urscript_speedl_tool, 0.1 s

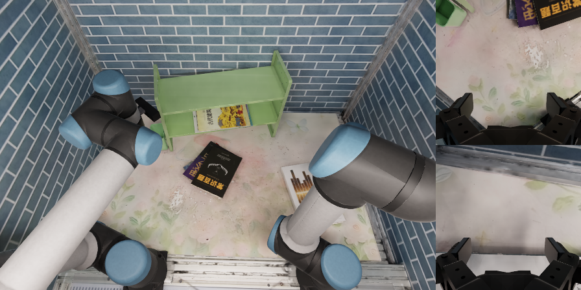R 466 938 422, 41 90 14, 19 7 -98, 85. L -263 696 447, 0 100 -3, 72 -2 -69, 85. Camera 1000, -1 83 55, 100 2 0

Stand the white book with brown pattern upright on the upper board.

speedl(in_tool([-0.005, -0.001, -0.004, 0.00, 0.00, 0.00]), a=5) # right
rq_move(0) # right
speedl(in_tool([0.000, 0.000, 0.000, 0.00, 0.00, 0.00]), a=5) # left
rq_move(0) # left
